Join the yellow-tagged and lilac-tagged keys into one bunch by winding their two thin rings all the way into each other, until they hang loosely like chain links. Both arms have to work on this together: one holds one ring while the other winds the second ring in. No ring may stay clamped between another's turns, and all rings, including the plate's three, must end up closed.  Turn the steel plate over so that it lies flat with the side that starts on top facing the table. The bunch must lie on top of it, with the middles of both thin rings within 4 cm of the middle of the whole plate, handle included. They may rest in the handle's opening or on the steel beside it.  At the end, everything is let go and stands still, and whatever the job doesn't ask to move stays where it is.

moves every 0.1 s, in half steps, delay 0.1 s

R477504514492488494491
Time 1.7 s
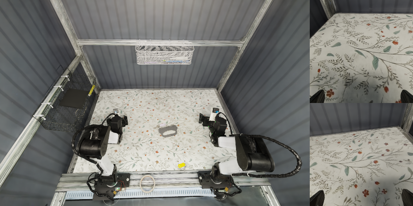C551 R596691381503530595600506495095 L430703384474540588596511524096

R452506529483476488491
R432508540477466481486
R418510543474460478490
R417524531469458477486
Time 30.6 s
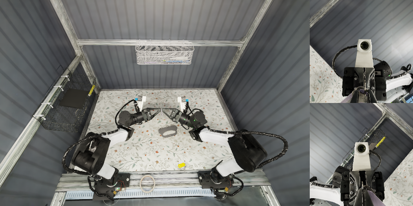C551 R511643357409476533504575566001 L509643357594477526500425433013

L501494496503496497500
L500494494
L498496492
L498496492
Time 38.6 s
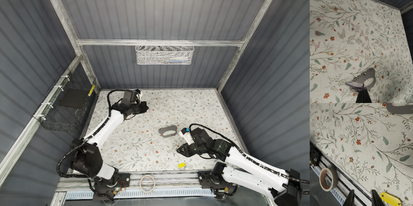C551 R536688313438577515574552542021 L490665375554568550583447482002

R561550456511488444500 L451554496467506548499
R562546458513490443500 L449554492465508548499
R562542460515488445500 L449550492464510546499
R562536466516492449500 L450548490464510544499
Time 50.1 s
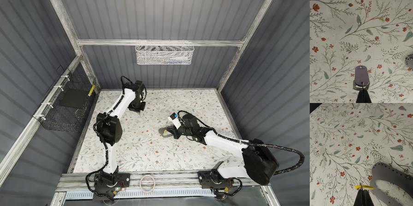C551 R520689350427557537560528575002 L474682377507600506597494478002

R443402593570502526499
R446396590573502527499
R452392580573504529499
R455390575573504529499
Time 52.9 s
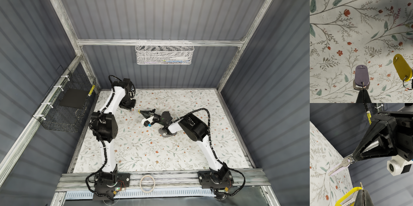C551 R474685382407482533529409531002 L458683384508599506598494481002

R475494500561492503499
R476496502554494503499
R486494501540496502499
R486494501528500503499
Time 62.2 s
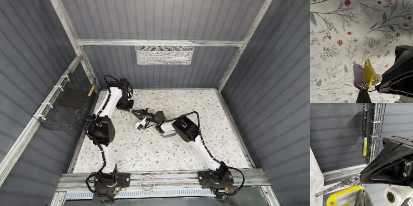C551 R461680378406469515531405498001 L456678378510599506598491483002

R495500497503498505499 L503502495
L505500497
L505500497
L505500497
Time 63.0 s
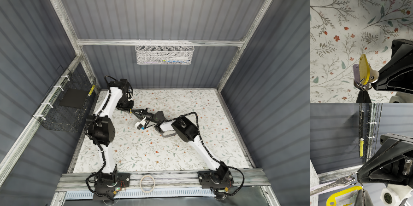C551 R461678379407465514535406495001 L458678376512599502598489483002

R497514497 L489500515507498502499
R497514497 L489500513505500503499
R497514497 L493500512505500503499
R497514497 L495500512505500503499
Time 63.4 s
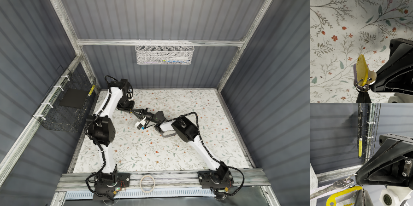C551 R461678379408465514535406495001 L458678375512599502598488482002

R497514497 L495500512505500503499
R497514497 L495500512505500503499
R499512496 L494500510
R499508496 L496500507
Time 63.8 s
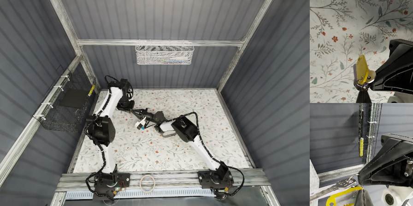C551 R461679379407466515534406496001 L458678376512599503598488482002

R499506496 L498500507
R499504496 L500500506
R499504496 L499500504
R499504496 L499498504
R499502496 L499498504
R499502496 L499498504
R499502496 L499498504
R497502497 L499498504
R498502499 L501498504
R498502499 L501498504
R495502497 L501498504
R493504498 L501498504
R493504498 L501498504
R493502498
R494502500
R493502498
R493502498
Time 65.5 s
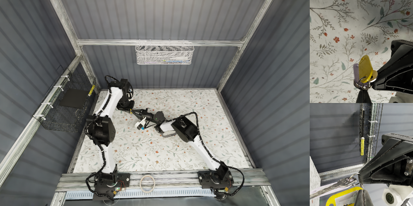C551 R461679379407466515534406496001 L458678376511599503598490482002

R495502497
R495502497
R497502497
R497502497
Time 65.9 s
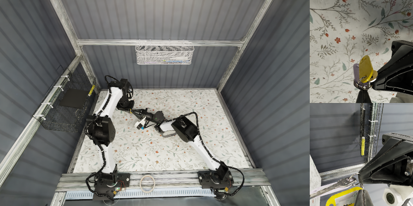C551 R460679380407467515533406497001 L457678377511599504598490482002

R497502497
R497502497
R499502494
R499502494
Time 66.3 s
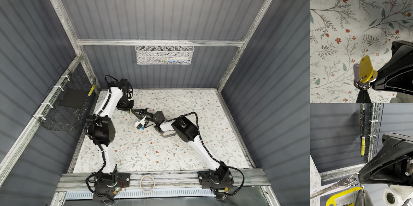C551 R460679380407467515533406497001 L457678377510599504598491482002

R499502494
R499502496
R499502496
R499502496
R499502496
R499502496
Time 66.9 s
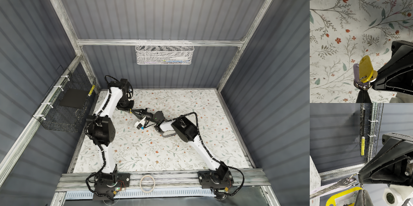C551 R460679380407466515534406496001 L457678377510599504598490482002

R499502496
hold
R499502496
R499502496
hold
hold
hold
hold
hold
R498502499
R495502497
R495502497
R496502499
R496502499
R496502499
R496502499
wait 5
R496502501
R494502501
R494502501
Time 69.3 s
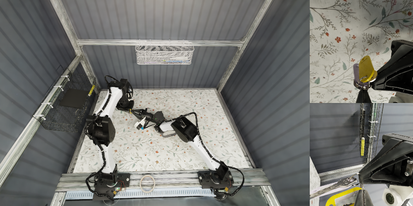C551 R460680379407466515534406496001 L457678376510599503598490483002

R494502501
R496502501
hold
hold
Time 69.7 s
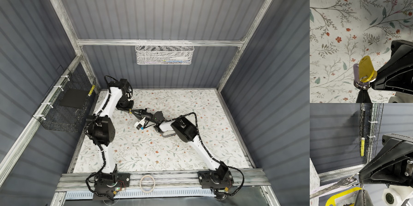C551 R460680379407466515534406495001 L457678376510599503598490483002

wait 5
R500500502
R504500501
R508500500
R513500501
R516498500
R518498499
R520498499 L497500503
R520498499 L493500506
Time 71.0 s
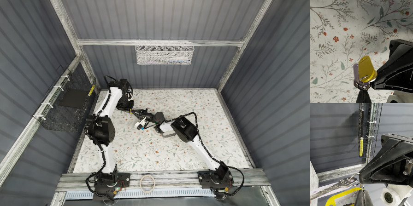C551 R461679379408464515535407494001 L458678376513599503598488483002

R516500498491498498499 L491500506503500505499
R514502499487498497500 L487500507504500507499
R510500499487498497499 L486502510504500509499
R508502500489498497499 L484502510504498509499
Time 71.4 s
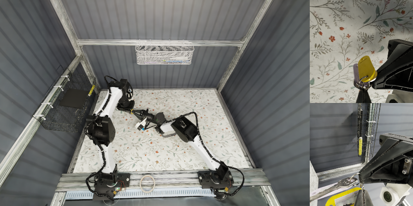C551 R462679378408464516536407495001 L459678375515599502597486483002

R506502500491498496500 L484502510504498509499
R506502500491498496499 L482502511504498509499
R506500500491498496500 L482502511504498509499
R504500501493498496499 L482502509504498509499
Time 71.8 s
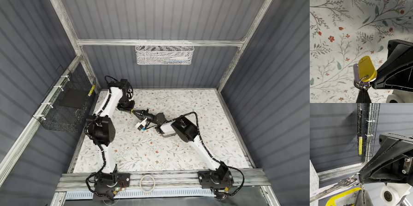C551 R462679378408464516536407496001 L459678375515599502597485482002

R504500501493498496500 L484502508505498511499
R504500501493498496500 L484502510505500511499
R504500501493498496500 L484502508504500509499
R504502501493498496500 L484502508504498509499
R504500501493498496500 L485502508504498509499
R505498505493498496500 L485502508504500509499
R506496509493498496500 L485502508504500509499
R509494510493498496500 L485502508504500509499
R509492512493498496500 L485502508504498507499
R516490513493498496500 L485500508504498507499
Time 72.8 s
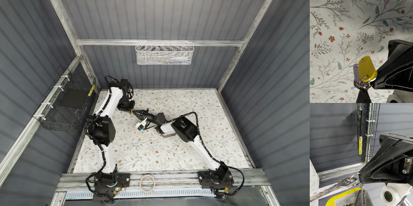C551 R462679378408464516536407496001 L459678375514599502597486482002

R519490512493496496500 L485500508504498507499
R519490512493498496500 L485500508504498507499
R519490510493498496500 L487502507504500507499
R517488508495498497500 L489500505503500505499
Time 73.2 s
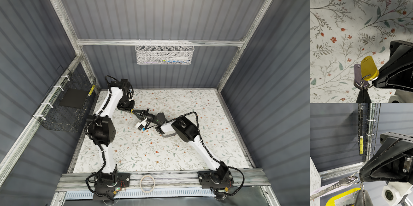C551 R463680378408465516535406497001 L459678377513599504598488482002

R516480515 L494502491
R516480515 L494502491
R516478515 L496502491
R516480515 L496500491
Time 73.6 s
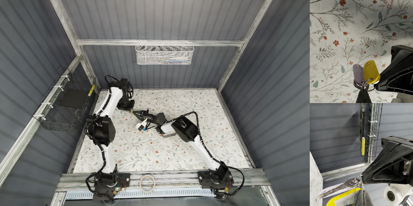C551 R463681378407466516534406498001 L458678378512599505598489482002

R516480515 L496502491
R514484515 L494502491
R515482525499508504500 L495502479490500502499
R514476532500514508500 L496504468486500501499
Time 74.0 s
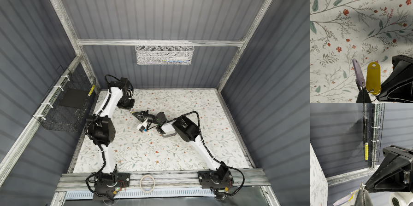C551 R462682375405470510531405502001 L458678381512599511598491481002

R514474530502514508500 L496506466484500502499
R513474526502514508500 L496506468484500502499
R510474524504512507500 L497506472486500501499
R509476518504510507500 L499506478490500501499
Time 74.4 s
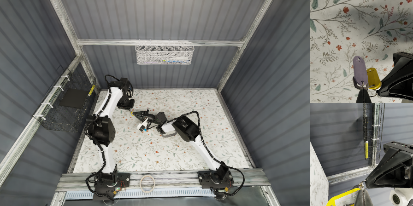C551 R463681376406469512531405503001 L458678380511599509598491482002

R504482509503506505500 L499504486494500500499
R500486502503502505500 L500504494
R500488498
R497492497
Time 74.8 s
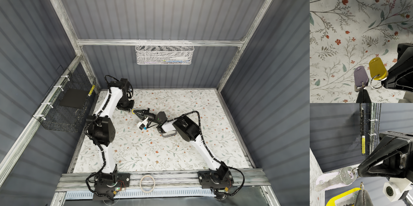C551 R464680379407467516533406501001 L457678377511599505598490482002

R499498494
R497504495
R499506496
R500506498 L501498504
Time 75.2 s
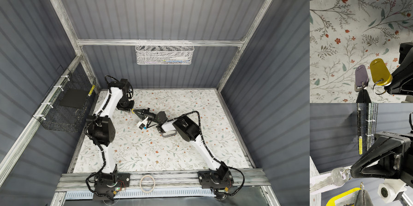C551 R464678379407466515535406500001 L457678377511599504598490482002

R500506498 L501498504
R500506498
R500506498
R500506498
R499508496507500494500
R499510494516502492500
R499510494524502488500
R499512494527502485500
R499512494529504484500
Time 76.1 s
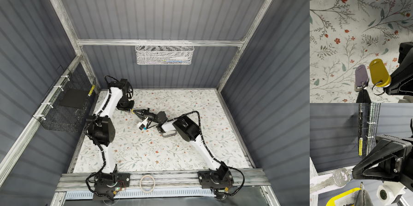C551 R464679378407467513533406493001 L457678377511599504598490482002

R499510496531504484500
R499512496531504484500
R500514494531504484500
R499516494523504486500
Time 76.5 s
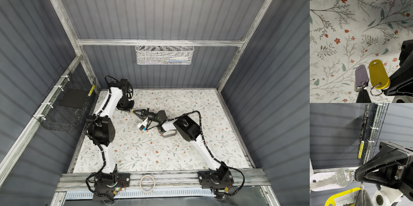C551 R464679377405470510528406479001 L457678377511599504598490482002

R495516495516502488500
R491514498508502492500
R489512497504500493500
R491508498503500495500
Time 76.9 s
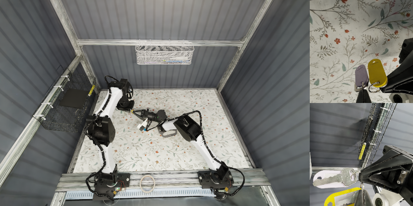C551 R463680377404473509524407472001 L457678377511599504598490482002

R496506501
R496504501
R496504499
R496504499
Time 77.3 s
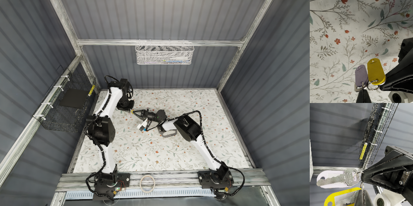C551 R463680377404473510523407472001 L457678377511599505598490482002

R496504501
R498502499
hold
hold
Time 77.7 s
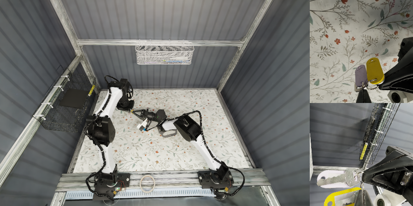C551 R463681378404474510522407471001 L457678377511599505598490482002

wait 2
R498500499
R497500497
R495500497
R495498495
R493498496
R491498498
R491498498
R493500498
R496502499
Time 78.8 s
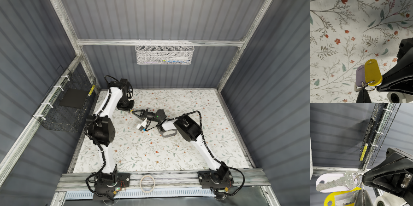C551 R462680377404474509522407471001 L457678377511599505598490482002

R496502499
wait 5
R499502502
R497502503
R497502503
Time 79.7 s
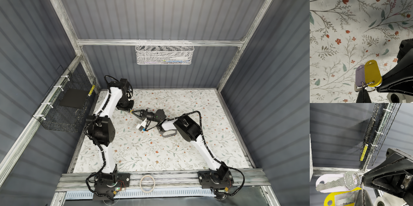C551 R462680377404475509522407471001 L457678377511599505598490482002

R495504503 L504502499
R495504503 L503502497
R495504503 L503502497
R497504503 L503502497
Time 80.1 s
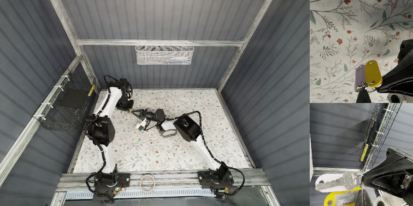C551 R461680377404475509522407472001 L456678377510599505598491483002

R499504502 L505502497
R498504500 L505502497
R498506500 L505502497
R500504500 L505502497
R500504500 L505502497
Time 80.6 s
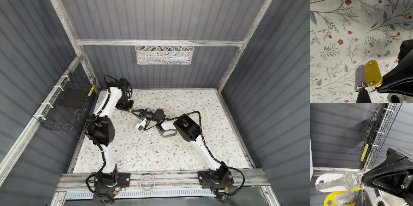C551 R461680378404475509522407471001 L456678378510599506598491483002

R500504498 L505502497
R500504498 L505502497
R500504498 L505502497
L505502497
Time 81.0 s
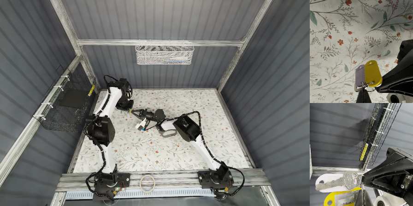C551 R461680378404474510522407471001 L456678378510599506598491483002

L506502499
L506500499
L506500499
L504500499
L504500499
L504500499
L504500499
L504500499
L504500499
L504500499
L504500499
L504500499
L504500499
L504500499
L504500499
R500502500491500498500 L504500499
R502502500483500496500
R502504500472502495500
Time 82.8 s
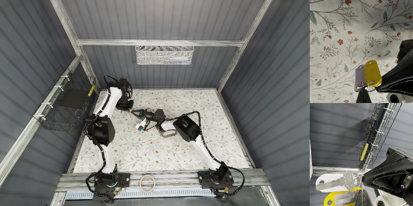C551 R461681378404474510522407471001 L456678378510599506598491483002

R500502500466502494500
R498502500461502491500
R498502500459500492500
R498502500465500492500
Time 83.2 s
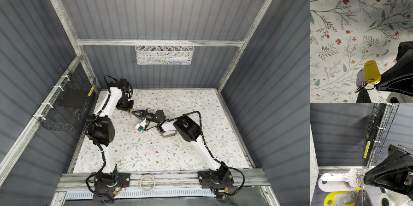C551 R461681377404476514522404481001 L457678377511599505598490483002

R498504500473500492500
R496504501480498493500
R498504500484498494500
R498504500486498493500
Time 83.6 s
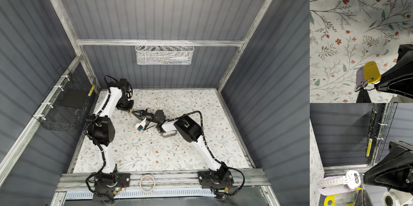C551 R461681377404477516521403488001 L457678377511599505598490483002

R498504500488498493500
R498504500488498495500
R498504500490498494500
R498504500490500494500
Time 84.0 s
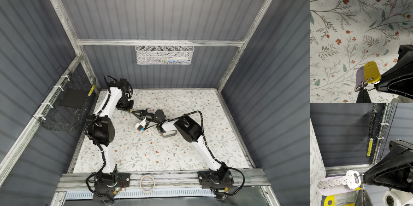C551 R461681378404478516521403490001 L457678377511599505598490483002

R498504500493500496500
R498504499485498491500
R498504499478498487500
R498504499473498484500
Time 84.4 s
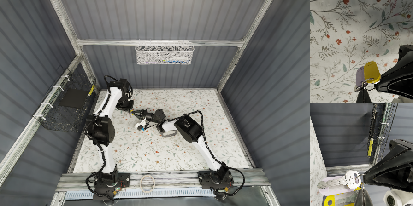C551 R461681378404480517519402492001 L457678377511599505598490483002

R498506499473498482500
R500508498473498482500
R499508496473498482500
R499508496478498487500
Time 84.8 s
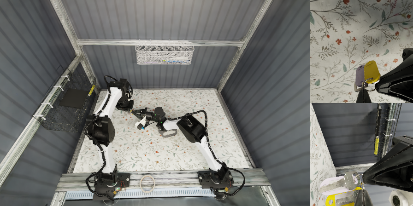C551 R461680378402489518512401503001 L457678377511599505598490483002

R499510496485498491500
R499510496490498494500
R499510496493498496500
R499510496493498498500
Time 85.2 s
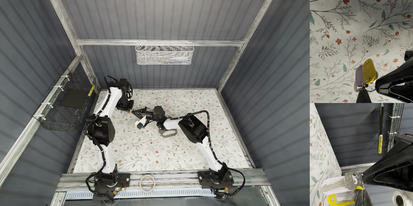C551 R461680378402493519509401508001 L457678377511599505598490483002

R499510496495498497500
R499510496495498497500
R499510496
R499510496
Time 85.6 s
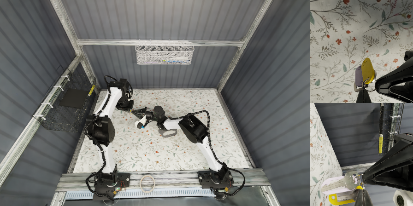C551 R461680378402493519509401510001 L457678377511599505598490483002

R499510496
R499508496
R499510496494500500500
R499512496487500499500
R499514496482500502500
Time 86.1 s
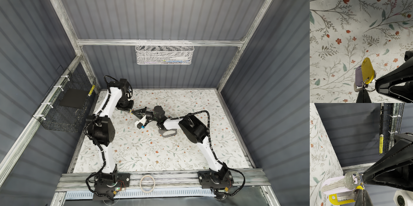C551 R461680377402493519509401511001 L457678377511599505598490483002

R499516496480502503500
R500516498484502502500
R500514498489502499500
R500516500493500498500
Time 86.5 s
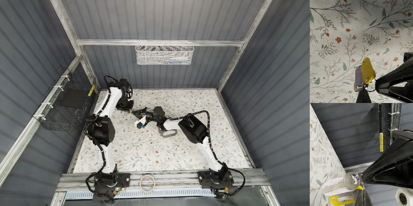C551 R461680377402493520511402518001 L457678377511599504598490483002

R500516500495500497500
R500516500
R500514500
R500514500
